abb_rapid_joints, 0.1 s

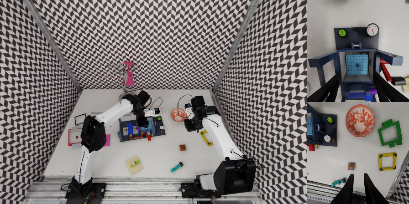R joints 6 80 72 -67 -3 -8, 288 -266 165, 25 7 -96, 25 -97 0, 25. L joints -36 128 115 -65 10 44, 376 -4 89, 5 -27 -96, -99 -16 -1, 73. Camera -107 -60 880, 63 0 -77, 0 -100 -1
T_ROB_R: MoveAbsJ [5.9,79.7,72.2,-66.7,-2.7,-8.4], vmax, fine, tool0;
T_ROB_R: g_MoveTo 24.8;
T_ROB_L: MoveAbsJ [-36.0,127.8,115.3,-65.1,10.1,44.1], vmax, fine, tool0;
T_ROB_L: g_MoveTo 72.5;

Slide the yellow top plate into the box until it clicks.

T_ROB_R: g_MoveTo 25.0;
T_ROB_L: MoveAbsJ [-36.0,127.1,115.1,-64.9,10.1,44.1], vmax, fine, tool0;
T_ROB_L: g_MoveTo 71.2;
